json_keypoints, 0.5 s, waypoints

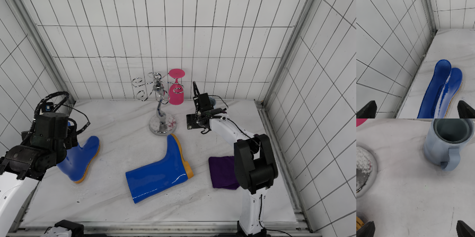R 490 -164 136, 60 3 -80, 9 -99 3, 90. L 266 361 339, 68 55 -48, 44 -83 -34, 92. Camera -136 -57 886, 65 0 -76, 0 -100 0
{"right": {"points": [417.1, -167.5, 231.6, 484.3, -109.1, 134.1, 494.8, -218.7, 137.9]}, "left": {"points": [183.9, 295.1, 396.6, 290.5, 314.6, 320.5, 241.5, 408.0, 358.2]}}

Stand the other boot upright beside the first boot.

{"right": {"points": [334.6, -126.0, 238.5, 400.4, -68.7, 139.2, 409.7, -179.2, 143.6]}, "left": {"points": [133.5, 341.8, 409.2, 254.8, 356.3, 357.6, 194.9, 451.5, 366.8]}}
